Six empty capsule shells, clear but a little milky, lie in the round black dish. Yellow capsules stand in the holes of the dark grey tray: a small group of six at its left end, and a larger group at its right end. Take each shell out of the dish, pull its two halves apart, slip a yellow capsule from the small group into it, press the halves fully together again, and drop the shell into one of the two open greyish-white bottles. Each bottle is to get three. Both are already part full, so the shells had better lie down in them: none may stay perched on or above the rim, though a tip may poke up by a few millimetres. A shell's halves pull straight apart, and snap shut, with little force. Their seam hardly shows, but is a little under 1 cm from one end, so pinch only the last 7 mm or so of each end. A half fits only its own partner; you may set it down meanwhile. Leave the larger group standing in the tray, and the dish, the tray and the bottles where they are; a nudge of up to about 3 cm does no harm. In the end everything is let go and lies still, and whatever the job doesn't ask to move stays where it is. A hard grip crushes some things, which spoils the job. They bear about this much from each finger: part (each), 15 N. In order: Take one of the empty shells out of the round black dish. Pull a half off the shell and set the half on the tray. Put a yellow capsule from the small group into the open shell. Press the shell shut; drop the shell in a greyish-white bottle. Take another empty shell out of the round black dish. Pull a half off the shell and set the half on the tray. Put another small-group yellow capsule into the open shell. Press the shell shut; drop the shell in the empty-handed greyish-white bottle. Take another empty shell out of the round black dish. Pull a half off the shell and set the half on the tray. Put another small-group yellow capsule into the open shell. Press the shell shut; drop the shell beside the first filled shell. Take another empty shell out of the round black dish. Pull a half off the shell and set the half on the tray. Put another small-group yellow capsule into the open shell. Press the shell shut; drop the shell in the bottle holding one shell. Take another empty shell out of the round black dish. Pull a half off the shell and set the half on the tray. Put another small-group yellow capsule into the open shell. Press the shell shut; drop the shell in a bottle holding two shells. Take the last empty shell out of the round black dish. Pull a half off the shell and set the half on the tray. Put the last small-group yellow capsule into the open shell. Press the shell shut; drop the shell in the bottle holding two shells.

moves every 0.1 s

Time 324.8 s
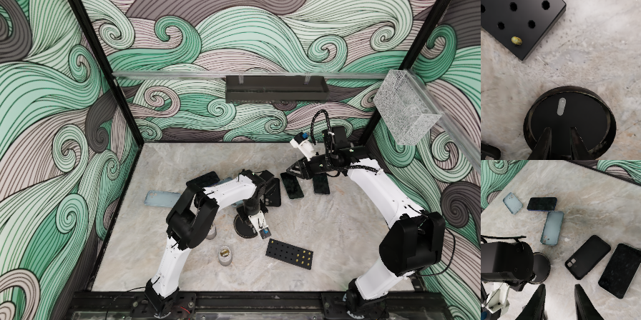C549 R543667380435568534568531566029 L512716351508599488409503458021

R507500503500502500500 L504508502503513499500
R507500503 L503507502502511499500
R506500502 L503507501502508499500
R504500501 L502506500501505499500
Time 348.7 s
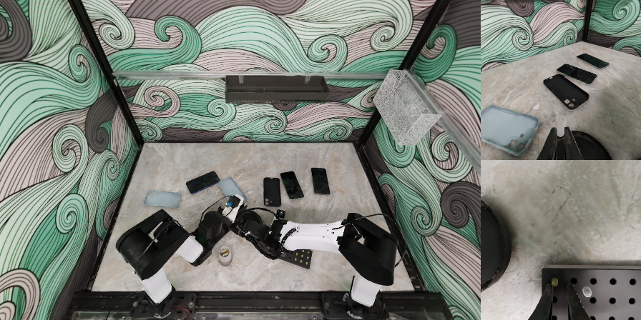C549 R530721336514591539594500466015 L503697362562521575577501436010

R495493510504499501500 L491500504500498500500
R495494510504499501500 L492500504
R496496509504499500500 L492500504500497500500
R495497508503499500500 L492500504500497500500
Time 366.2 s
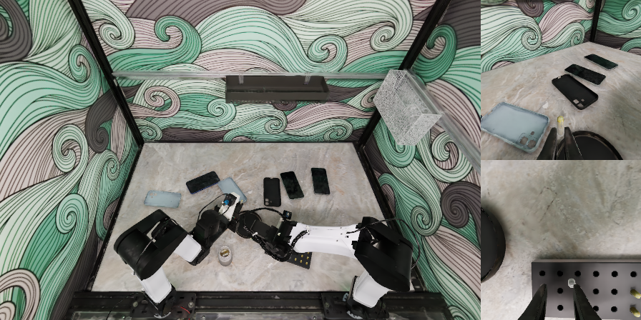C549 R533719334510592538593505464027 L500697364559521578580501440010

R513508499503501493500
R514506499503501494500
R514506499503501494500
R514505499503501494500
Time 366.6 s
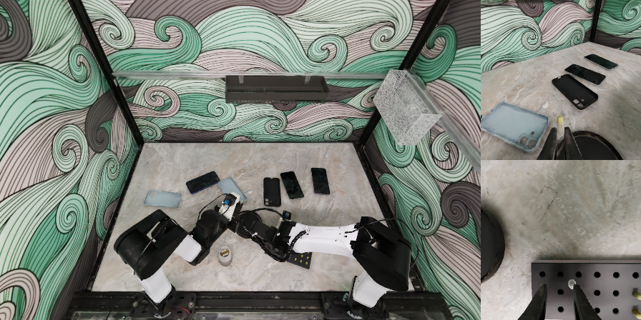C549 R533719334510592539593505464027 L500697364559521578580501440010

R514505499502501494500
R513505498502501494500
R511504498501501495500
R506502499500501497500
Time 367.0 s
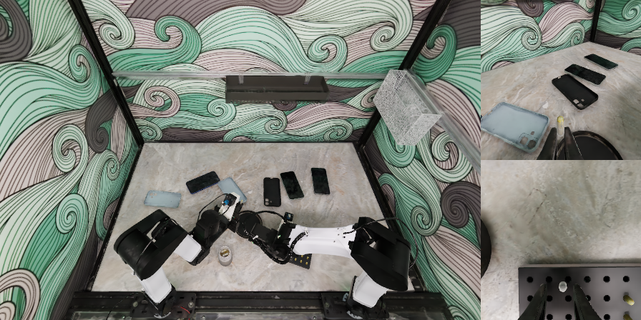C549 R536721334514590540593501464027 L500697364559521578580501440010

R502500500
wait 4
R499499501
R498499501
R498499501
R498499501
R498499501
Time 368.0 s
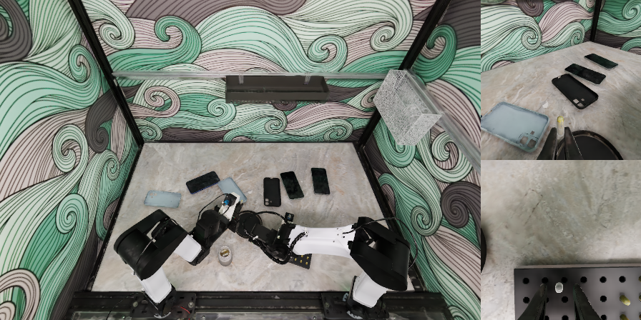C549 R537721334516590540593500463027 L500697364559522578580501440010

R498499501500500501481
R498499500500500500481
R498499500500500500491
hold
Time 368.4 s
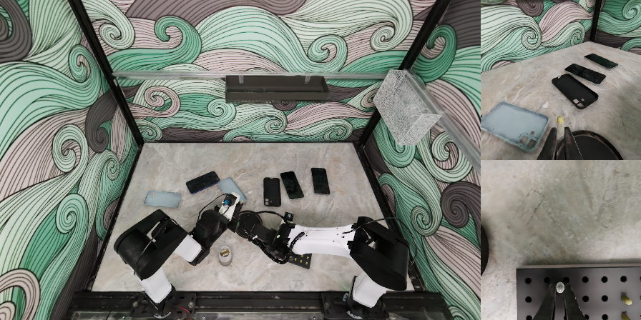C549 R537721334516590540593500463009 L500697364559522578580501440010

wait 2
R499496500501500502500
R498491501502500503500
R496487502503500505500
R495483502503500506500
R490474502504492507500
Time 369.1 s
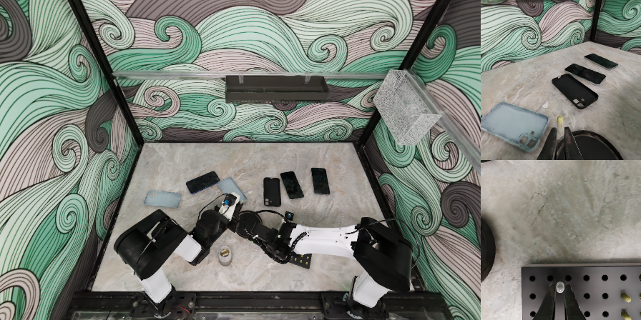C549 R536719334514590541593502463009 L500697364559522578580501440010

R487468502504484507500
R484464501504477506500
R482464499503473506500
R480467500502471505500
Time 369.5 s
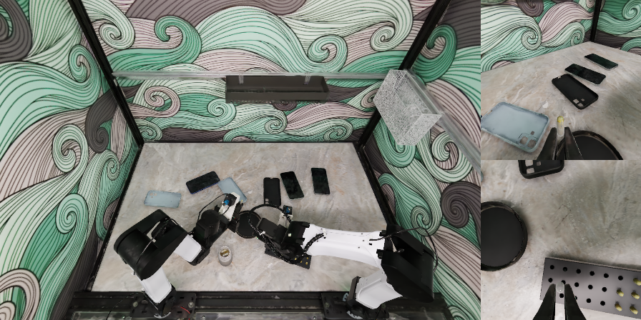C549 R533709335501588547598509481009 L500697364559522578580501440010

R478469501501469505500
R475469506501469506500
R472468512501469508500
R470468517501468510500
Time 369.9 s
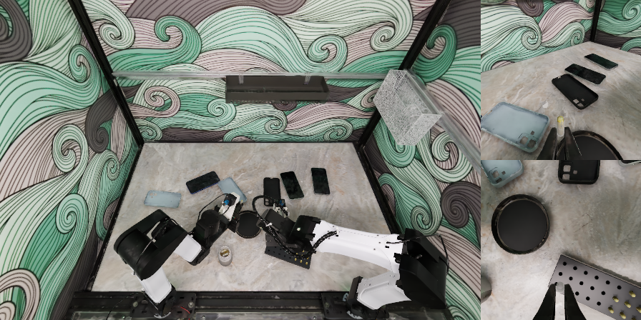C549 R530703336490589545599510503009 L500697364559522578580501440010

R468468519501467511500
R467469520501466511500
R465470521502466512500
R464474522501465511500
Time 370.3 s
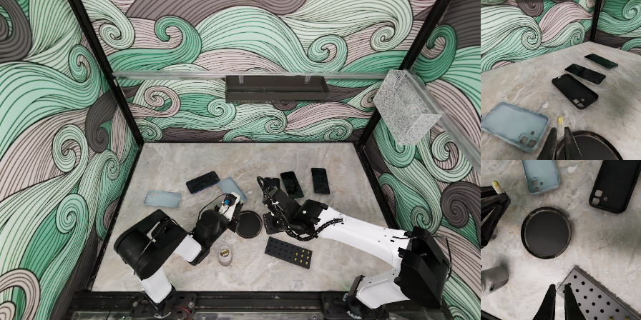C549 R524695344474588539595516528009 L500697364559522578580501440010

R465478522501465510500
R466479523500465510500
R467479521500464511500
R469479520499464511500
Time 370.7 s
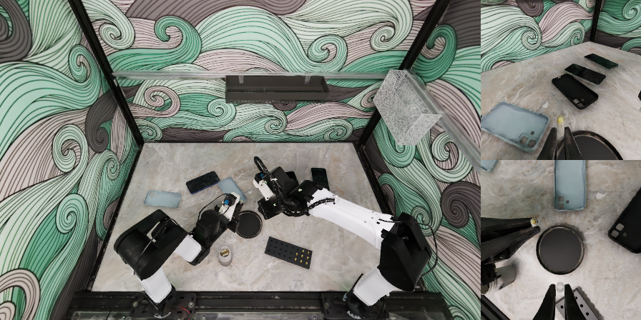C549 R517691355459587527581522554009 L500697364559522578580501440010

R470481518499464510500
R470482516498465510500
R471483513497466510500
R478487505497473509500
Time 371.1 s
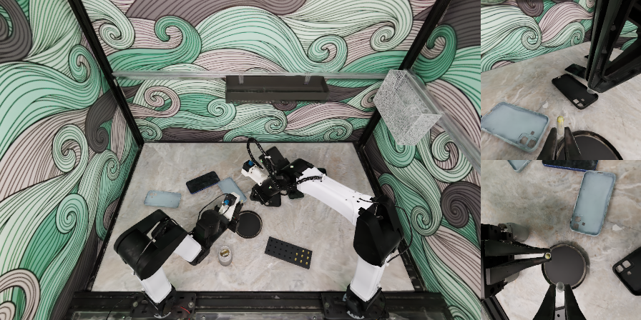C549 R510688364450586514565526572009 L500697364559522578580501440010

R481491500497475508500
R482494496497477508500
R481494499497479508500
R484496499497482508500
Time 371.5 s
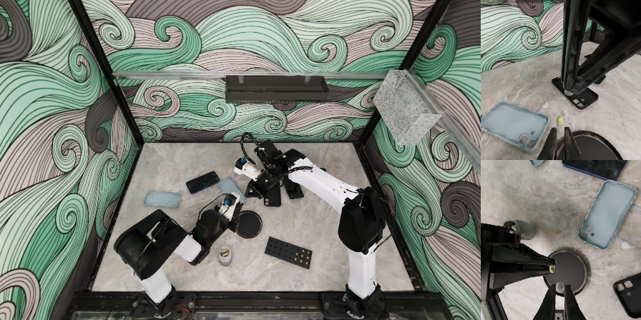C549 R505688367447585501548529583009 L500697364559522578580501440010

R488497495497487507500
R489498492498491507500
R490498491498493507500
R488499492499494508500
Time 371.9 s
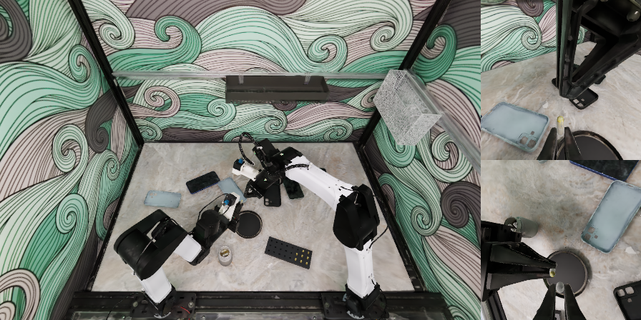C549 R505689367447585498544530585009 L500697364559522578580501440010

R488501492499495507500
R488502493499495507500
R489499494499495507500
R489498494499496507500
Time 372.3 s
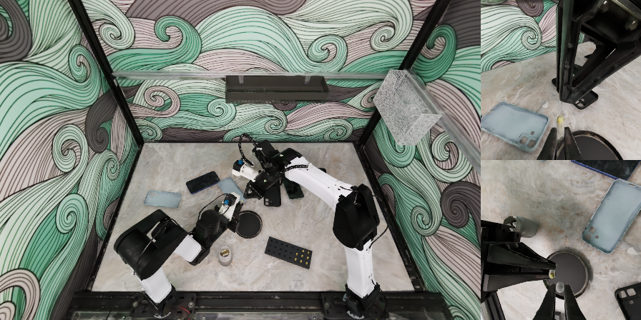C549 R505690367447585497544530585009 L500697364559522578580501440010

R489498494499496507500
R489498494499496507500
R490497494498496507500
R490497494498496507500
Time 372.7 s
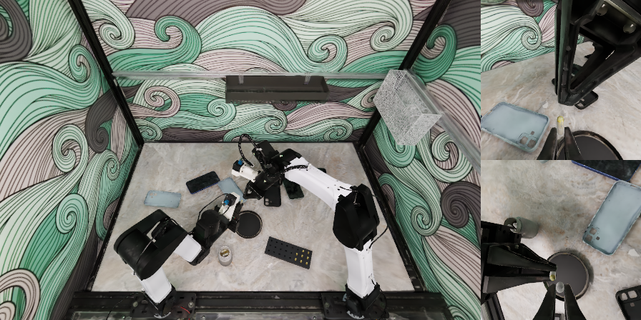C549 R504690367446584497543531585009 L500697364559522578580501440010

R491497494498496506500
R493497495499497505500
R496498497500498503500
R498499499
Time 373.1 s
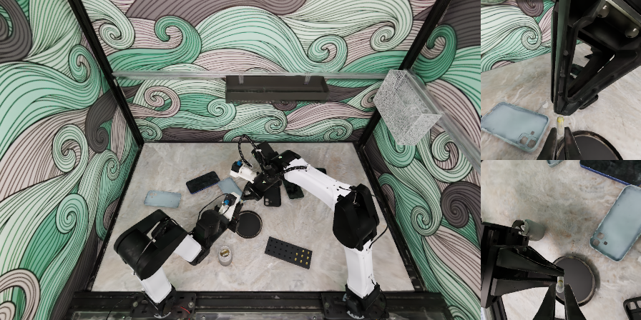C549 R502690365442581494539534585009 L500697364559522578580501440010

R500497500
R500497501
R501498501
R501498501
R501498501
R501498501
R501498500
R501498501
R501498501
R501498501 L499500500498500497500
R501498500 L499500500496499494500
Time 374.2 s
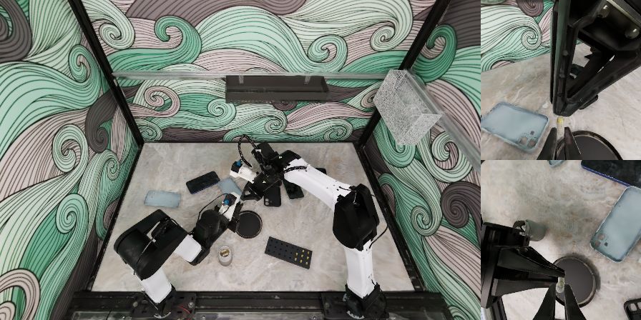C549 R502690365442581494539534586009 L500697364559522578580501440010

R501498500 L500497500497499494500
R501498500 L500495500499499495500
R501498500 L500491501501499495500
L500488502503500495500
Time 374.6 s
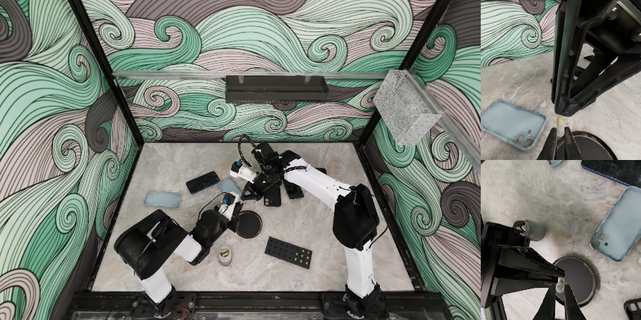C549 R502690365442581494539534586009 L500697364559521578580496441010

L500488502503500496500
L500489501504500496500
L500490501503500497500
L500490501503500497500
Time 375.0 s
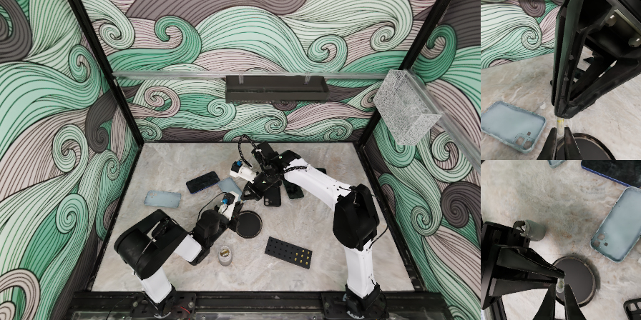C549 R502690365442581494539534586009 L500696364559520578580496440010

L500491501503500497500
L500491501503500497500
L500492501502500497500
L500494501
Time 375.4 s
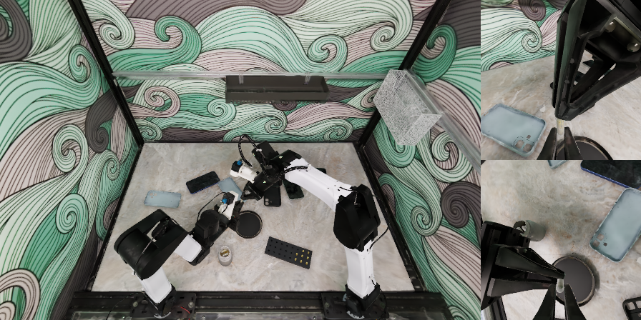C549 R502689365442581495539533586009 L500695364559518578580495440010

L499496500
L499497500
L500497500
L500497500
L500497500
L500497500
L500498500
L500498500
L499498500
L499498500
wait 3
